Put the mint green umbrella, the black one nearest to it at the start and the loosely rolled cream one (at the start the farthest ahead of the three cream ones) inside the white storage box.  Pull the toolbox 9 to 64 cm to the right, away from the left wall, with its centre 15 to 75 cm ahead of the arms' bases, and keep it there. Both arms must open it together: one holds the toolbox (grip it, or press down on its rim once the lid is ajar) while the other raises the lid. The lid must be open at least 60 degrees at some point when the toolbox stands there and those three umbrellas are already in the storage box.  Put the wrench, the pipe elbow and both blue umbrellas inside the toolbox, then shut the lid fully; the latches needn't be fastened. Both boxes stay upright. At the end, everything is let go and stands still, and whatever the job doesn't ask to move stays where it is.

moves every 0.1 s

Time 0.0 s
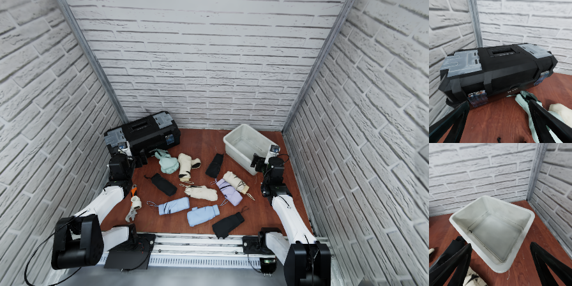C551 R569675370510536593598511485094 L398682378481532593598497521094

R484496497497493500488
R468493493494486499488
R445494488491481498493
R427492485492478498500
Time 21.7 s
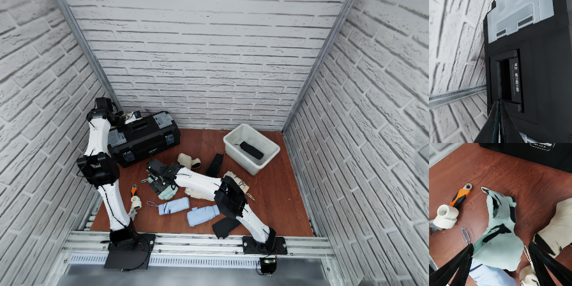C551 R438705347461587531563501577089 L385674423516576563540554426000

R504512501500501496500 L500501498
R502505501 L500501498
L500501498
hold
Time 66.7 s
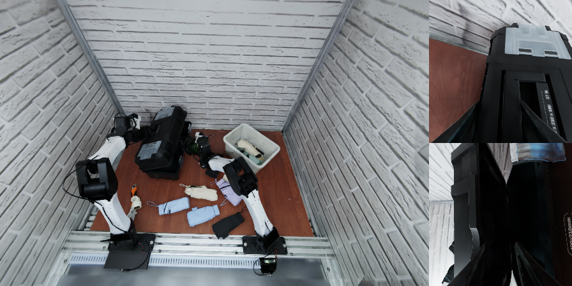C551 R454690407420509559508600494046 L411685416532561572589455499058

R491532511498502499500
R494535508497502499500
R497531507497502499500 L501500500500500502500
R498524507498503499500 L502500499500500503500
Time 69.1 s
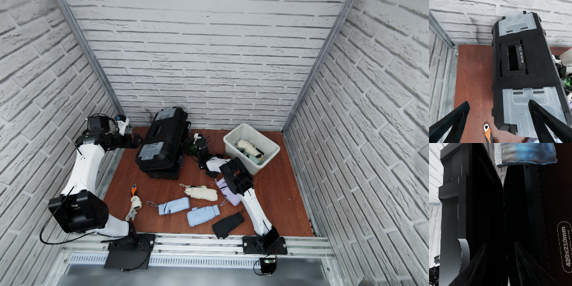C551 R452695410421508561506600495045 L403664380519572566598489484094

R500513498497499497500 L516449442532515543500
R500513498497499497500 L522453448535515544500
R500513498497499497500 L527457455538514544500
R500513498497499497500 L528458460541511544500
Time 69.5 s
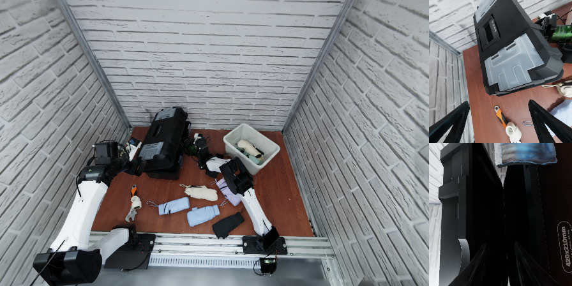C551 R452695410421508561506600495045 L415669356509570571589526463094

R500513498497499497500 L532462466543508542500
R500513498497499497500 L534465470544504539500
R500513498497499497500 L534470479545498534500
R500513498497499497500 L533472486546492528500
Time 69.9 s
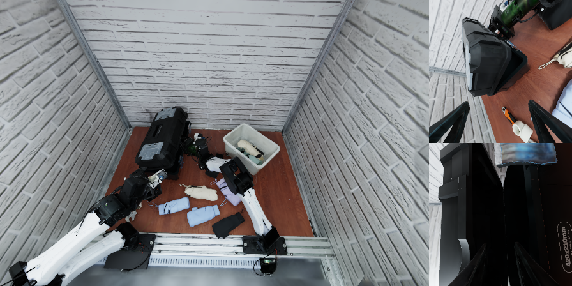C551 R452695410421508561506600495045 L434679340504554584551571452094

R500513498497499497500 L531474505544486520500
R500513498497499497500 L533473519543483512500
R500513498497499497500 L525463539538482500500
R500513498497499497500 L524453549534486491500
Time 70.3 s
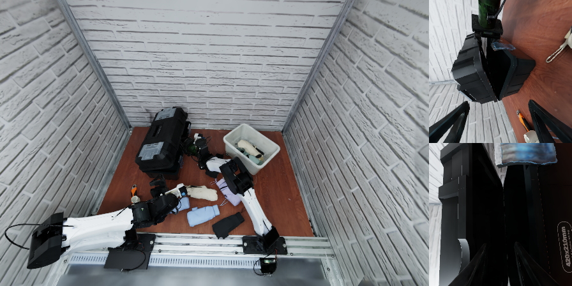C551 R452695410421508561506600495045 L444691342487532594516594470094

R500513498497499497500 L520444542529491482500
R500513498497499497500 L515444534525493480500
R500513498497499497500 L510447523521495479500
R500513498497499497500 L507445513519497478500
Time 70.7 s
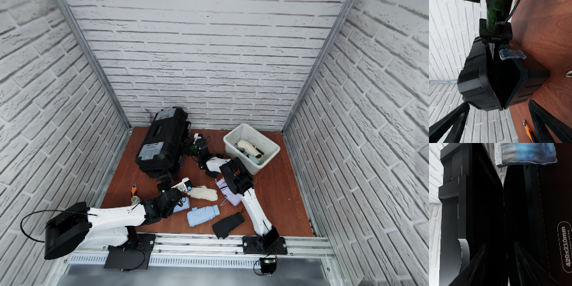C551 R452695410421508561506600495045 L447689349484523596515597480094

R500513498497499497500 L504448509517497478500
R500513498497499497500 L502452508516497479500
R500513498497499497500 L502454507515496480500
R500513498497499497500 L501455507514496480500
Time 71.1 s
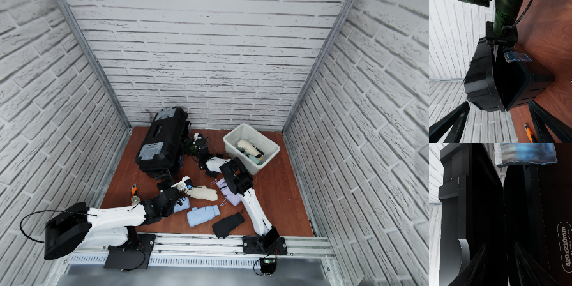C551 R452695410421508561506600495045 L447686350484520597518597483094

R500513498497499497500 L502459506513497481500
R500513498497499497500 L503464506511498483500
R500513498497499497500 L505473505509499487500
R500513498497499497500 L504484503506500491500
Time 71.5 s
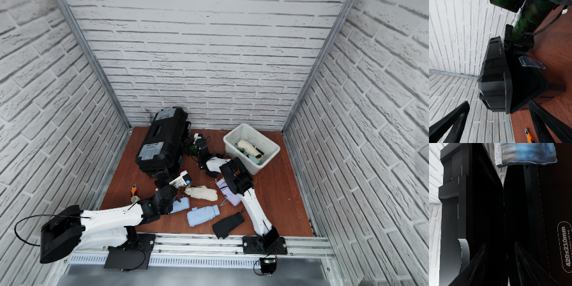C551 R452695410421508561506600495045 L448678351483514598530595492094

R500513498497499497500 L503491502504500494500
R500513498497499497500 L502496501502500497500
R500513498497499497500 L502498501
R500513498497499497500
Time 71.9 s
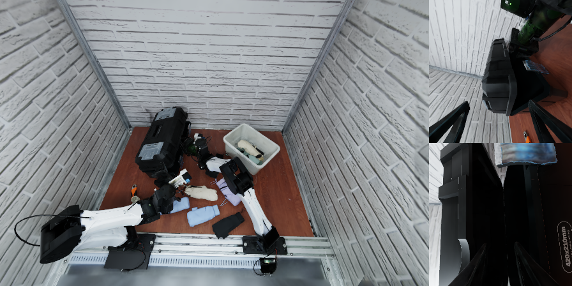C551 R452695410421508561506600495045 L448676351483511598534594495094

R500513498497499497500
R500513498497499497500 L501502500
R500513498497499497500 L501503500
R500513498497499497500 L501502500
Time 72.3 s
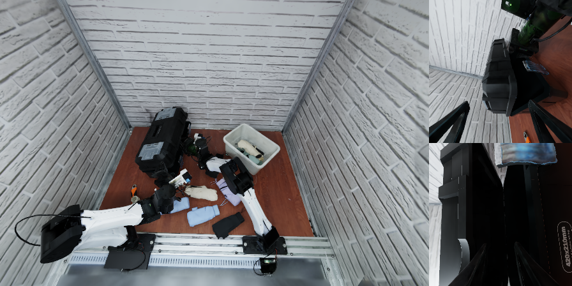C551 R452695410421508561506600495045 L448676352483512598534594495094

R500513498497499497500
R500513498497499497500
R500513498497499497500
R500513498497499497500
R500513498497499497500
R500515498497499497500 L498501506
R500517498497499497500 L497501512
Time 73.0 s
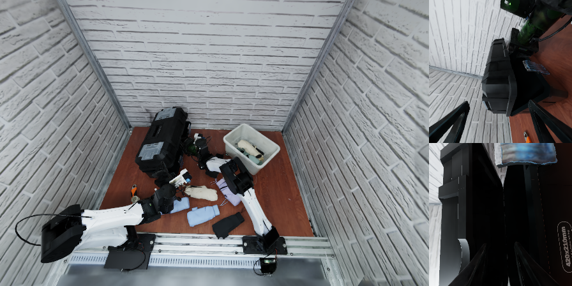C551 R452695410421508561506600495045 L448677352483512598533594494094

R500517498497499497500 L496501519
R500517498497499497500 L498500522
R500517498497499497500 L500498525501503498500
R500517498497499497500 L502498526502504497500
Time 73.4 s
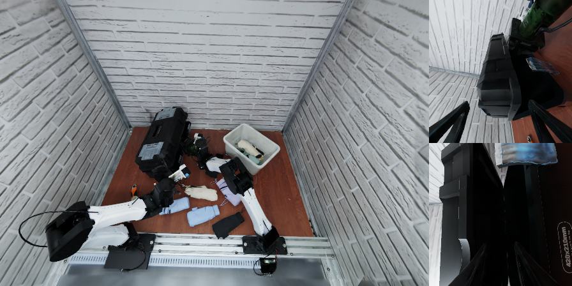C551 R452695410421507561506600495045 L445679359480513597531595493094

R501517498497499497500 L503497528502504497500
R500518498496499497500 L503497528502505497500
R500522498496499497500 L503497528502505497500
R501527498496499497500 L502497528503505497500
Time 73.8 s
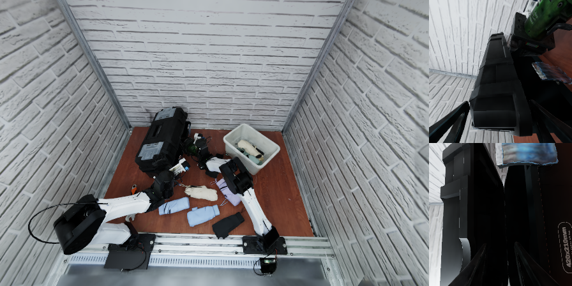C551 R452695410421506561505600496044 L443679368480514597532595493094

R501526497496499497500 L504497519503505497500
R501525497496499496500 L505497510502504497500
R501526497495499495500 L502490503502504493460
R501526497495499495500 L497484503501503489460
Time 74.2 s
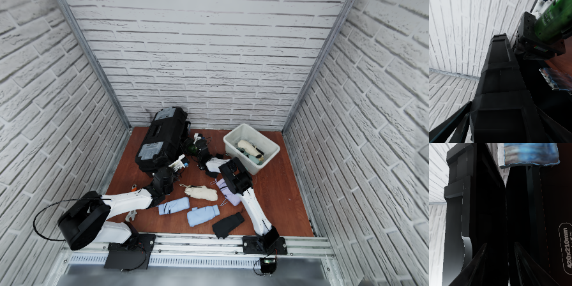C551 R452694410421504561503600498044 L443678372480513597535594495082

R501526497495499495500 L489480502499504482460
R501526496494499495500 L481472503498504476460
R501527496494499494500 L475469504497504471460
R502526496494499494500 L473469504497504469490
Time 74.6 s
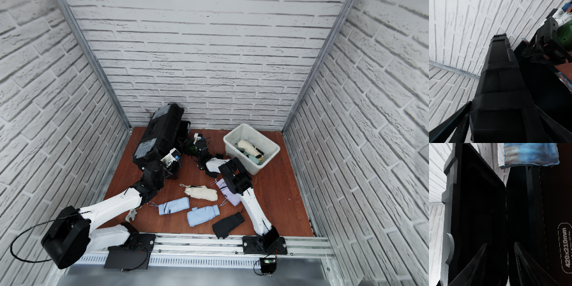C551 R452694410421504561503600498044 L435670373484519597554584493082

R501526496494499495500 L472473504497504469490
R501525496494499495500 L470476504497504468490
R501525496494499495500 L469479504497503468490
R501525496494499495500 L468482503497503467490
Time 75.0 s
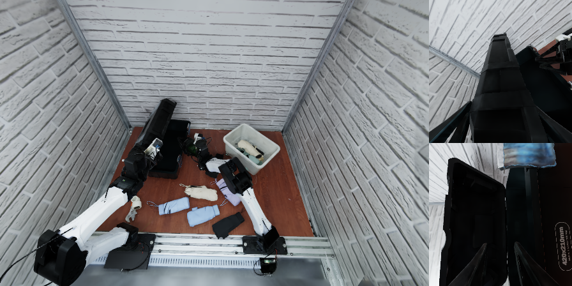C551 R452695411421504562503600498044 L423662374491526596576564490082

R501525496494499495500 L467486503497503467490
R501524495494499495500 L466489504497503467490
R501524495494499495500 L465494504497503467490
R501524496494499495500 L465497504497503467490
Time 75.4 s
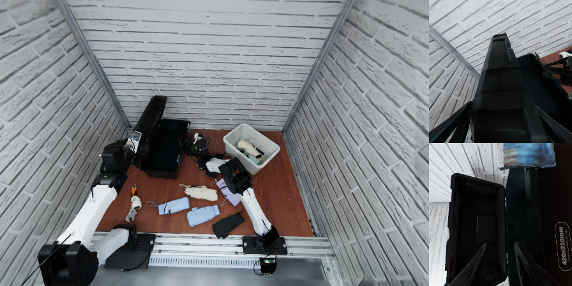C551 R452695411421504562503600498044 L409658376499531595592538488082

R501524496494499495500 L465502505497503466490
R501524496494499495500 L465505505497502466490
R501524496494499495500 L465510505497502466490
R501524496494499495500 L466513505496502466490
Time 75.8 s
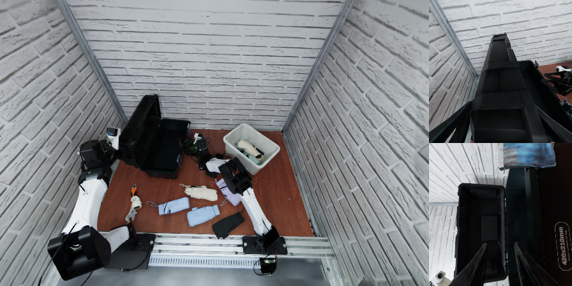C551 R452695411421504562503600498044 L395658377509532594599508488082

R501524496494499495500 L473514505497502470490
R501524496494499495500 L481514505497502474490
R501524495494499495500 L493512503498501482490
R501524496494499495500 L499509502498501488490
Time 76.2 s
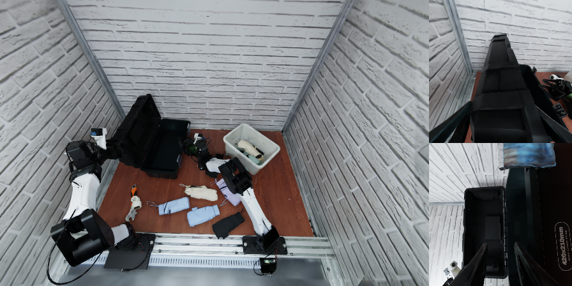C551 R452695411421504562503600498044 L387660378515531594599489488082

R501517496494499495500 L498510502498500487514
R501510495494499495500 L493512503497500484513
R501505496494499495500 L492508491497500485512
R501499496494499495500 L497499478499503490500
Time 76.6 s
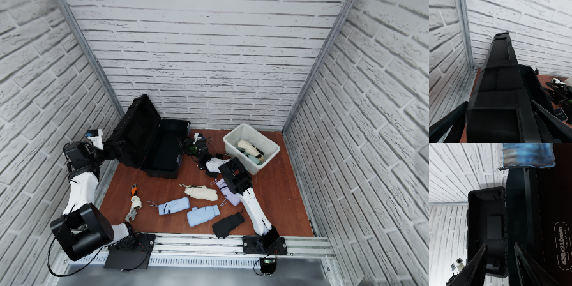C551 R452695411421505562504600498044 L382663378513533593598479493094

R501494496494499495500 L505489467501506493500
R501489495495498496500 L507485461501506496500
R500488495496498497500 L507487459501506497500
R500487496498498498500 L508491460500506498500
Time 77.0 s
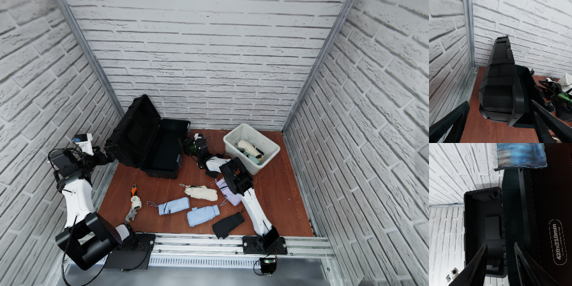C551 R453696411422510562507600493044 L379658367514531594597476494094

R500487496 L510497473499507498500
R500486496 L512500485499507498500
R500486496 L513500494500507498500
R500486496 L510499496501505499500
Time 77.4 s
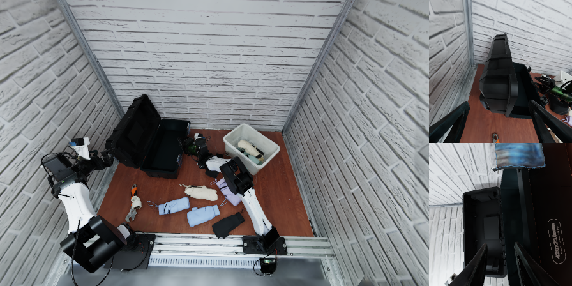C551 R453696410422512561509599492044 L380658363516532593596475492094

R500486496 L508498497501504499500
R500486497 L507497497502504500500
R499485497502499502500 L506497498501503500500
R499486498503499503500 L504497498
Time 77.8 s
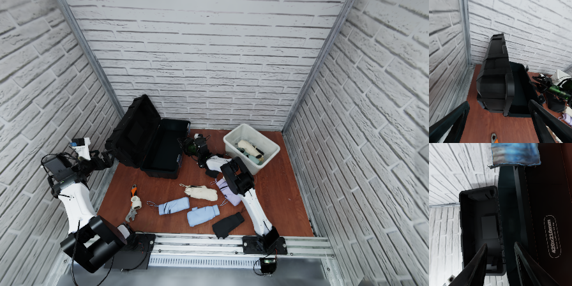C551 R453696409422515560511599489045 L381658362519532593596474489094

R499486499503500503500 L503498499
R499486500503500503500
R499486501503500503500
R499486501503500503500
R499486501503500503500
R499487501503500503500
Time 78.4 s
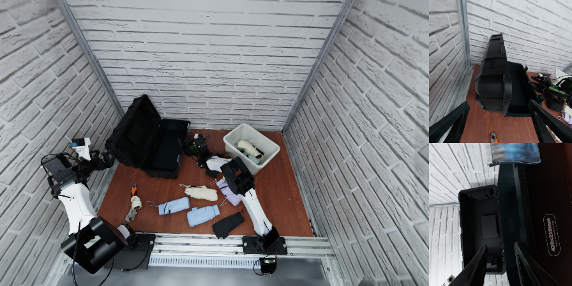C551 R453696409421516559511599489045 L382657362520531593596474488094

R500487502503500503500
R500487502503501503500
R500488502503501503500
R500488503503501503500
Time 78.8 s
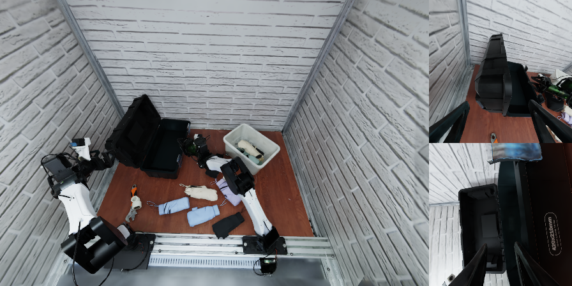C551 R452696409421515559511599489045 L382657362520531593596474488094

R501488503503501503500
R502489504503501503500
R502490504502501502500
R502493503
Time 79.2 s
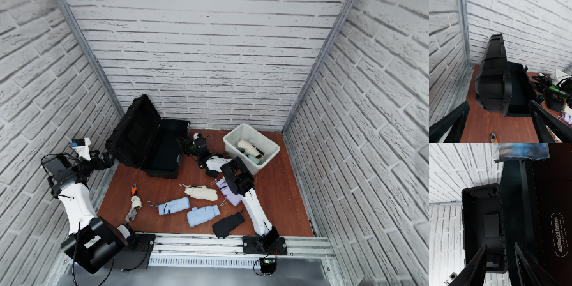C551 R452695409420513559509599491045 L382657362520531593596474488094

R502494503
R502495503
R502495503
R501495502
R501495502
R500495501
R500496501
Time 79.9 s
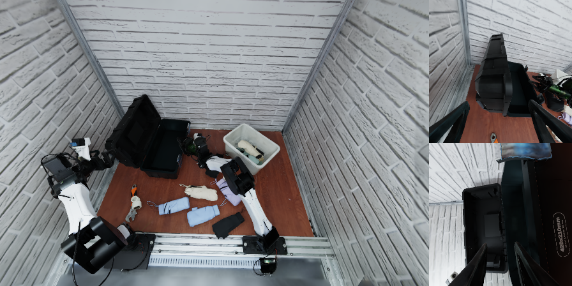C551 R452694409420512559509599491045 L382657362520531593596475488094

R499498501
R500499501
hold
hold
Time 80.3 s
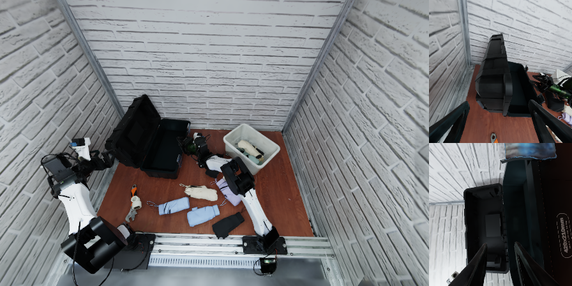C551 R452693409420512559508599492045 L382657362520531593596475488094

hold
R511488491 L501493483499502500500
R523474483 L502487466498503500500
R542470474504506491500 L523499455493513503492
R556471474508513483500 L548518452487524504492
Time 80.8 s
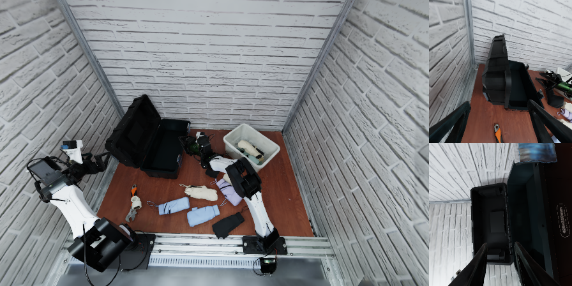C551 R459683402422512561510599494045 L381653353519535592597479488089

R569484474510517475500 L571542456482532504495
R577499476509519470500 L579556456480533504500
R583513478506518467500 L581560458481533506500
R585521478503517466500 L579562458482532509500
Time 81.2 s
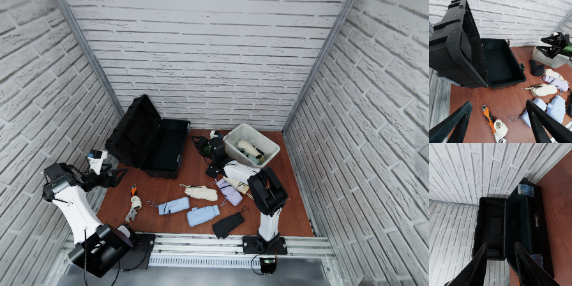C551 R481672392436519575531595502045 L402666342542552575591483461086

R586523477501516466500 L574561459483531511500
R585523475499514466500 L568561461483529513500
R584523473497513466500 L563561464484528516500
R584525472495512466500 L559561467485527518500
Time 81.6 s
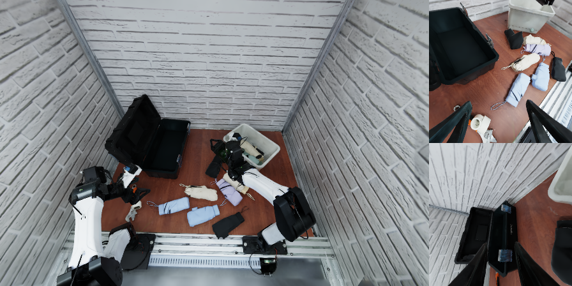C551 R507667384455528585554584501045 L427682330556568547571490430086

R584528470492510465500 L551559473487525520500
R584530469490509465500 L544557479490522521500
R583532468487508465500 L535552487492519521500
R582534466485507466500 L530547491495518521500
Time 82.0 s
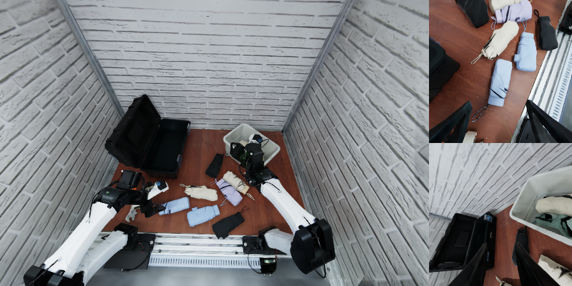C551 R534662376475537589574567493045 L445697319553582520542495410086

R581536465482506466500 L520536497497515519500
R580536463480504467500 L512528499499514517500
R577534463477502468500 L503518501501508511500
R574528463477500470500 L499509502502504506500
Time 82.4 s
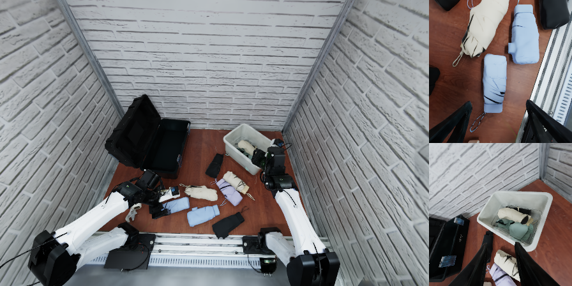C551 R563665366499551586588542476045 L450706318541591510530497405086

R569520465476498472500 L498503503502501503500
R565518465476496474500 L499503500
R550519470474495476500 L499503499
R537521476473494479500 L500503498
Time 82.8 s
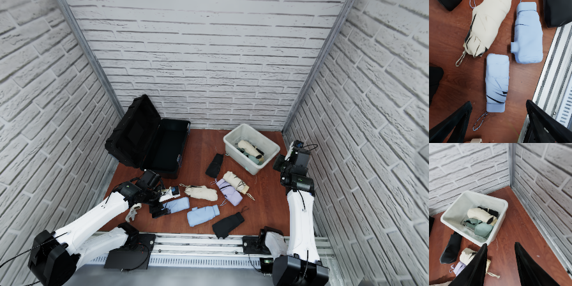C551 R585663356519561577593514467045 L449706319540591512530499405086

R517524485477493487500 L499502498
R508524490483494493500 L500502498
R504523492487497497500 L499502499
R502519495490498499500 L499502499
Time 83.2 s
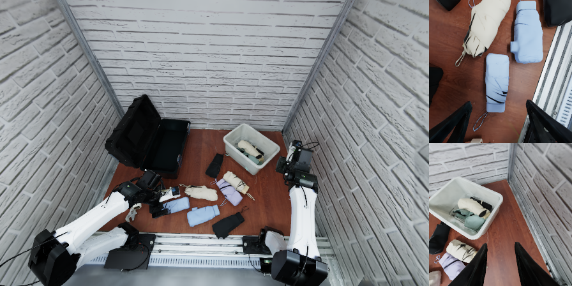C551 R587664354520568571596502471045 L449706319539591511529499404086

R502517497492499500500 L499501499
R502515499493499500500
R502513499494500500500
R501509499496500500500
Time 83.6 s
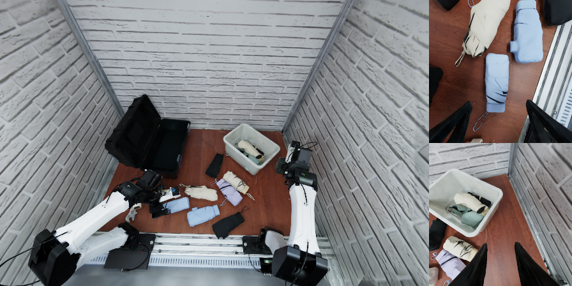C551 R588668353519572567596500472045 L449706319539591511529499404086

R500504499
hold
hold
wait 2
L503515502500502500500
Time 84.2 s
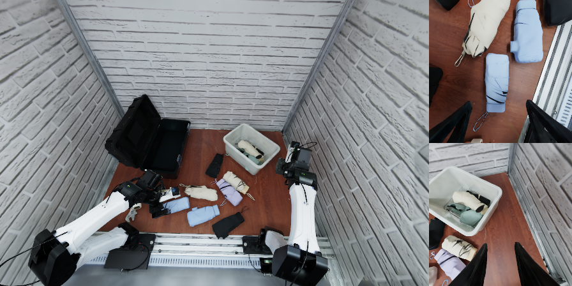C551 R588668353520573566596500472045 L449706319539591511529499404086

L506529507500503500500
L508540508500503500500
L510542510501503499500
L513534511504502497500
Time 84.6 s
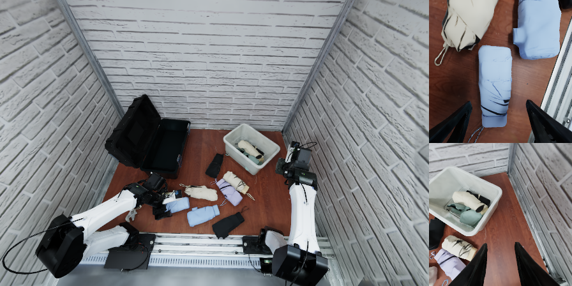C551 R588668353520573566596500472045 L450719319537593506527496404086

L515529512505502496500
L514522510505501496500
L511517510504500496500
L508509508504499497460
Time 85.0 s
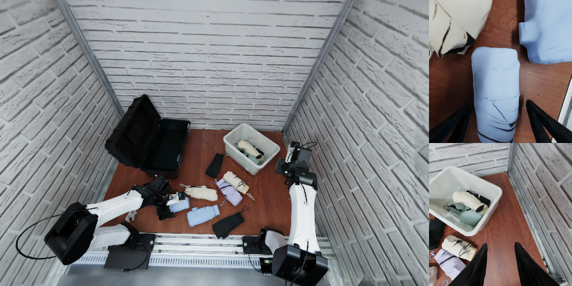C551 R588668353520573566596500472045 L453726321538592508524498403076

L506505505503499497460
L504503502502499498460
L502503501501499499460
L502502501501499499460
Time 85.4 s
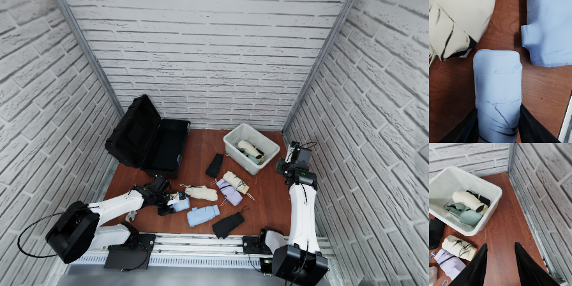C551 R588668353520573566596500472045 L453726322539592509524499403050

L502502501500499499460
L502502501500499499460
L501502500
L501502500
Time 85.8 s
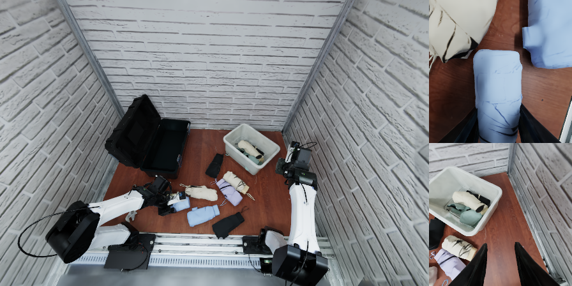C551 R588668353520573566596500472045 L454726322540591510525499403050

hold
hold
hold
hold
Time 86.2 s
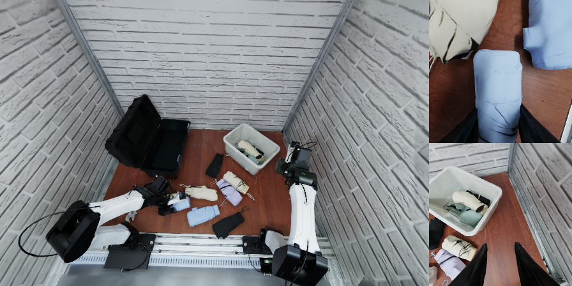C551 R588668353520573566596500472045 L454727322540591510526499403050

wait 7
L499483493
L499465488
L499441481
L500421482501498500490
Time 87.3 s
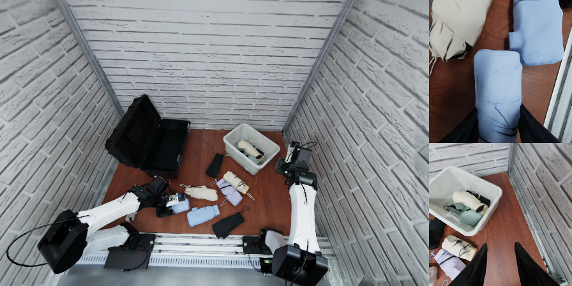C551 R588668353520573566596500472045 L454718318540591509523499403050

L497414500503490500490
L489419512502482502490
L481436533501476504490
L477448550501474505490
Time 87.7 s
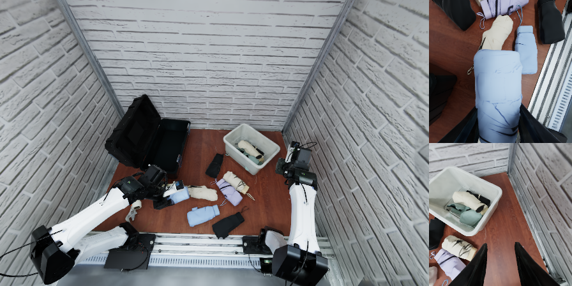C551 R588668353520573566596500472045 L455694324539590518536503407050

L477460566503473504490
L479465572505475503490
L481467576507477501490
L482467580509478500490
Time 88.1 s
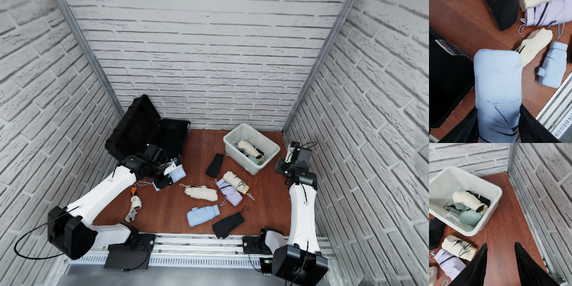C551 R588668353520573566596500472045 L449689346529592525558504419050

L483468583510478499490
L484469585512479499490
L484471588513478499490
L483472589514478499490
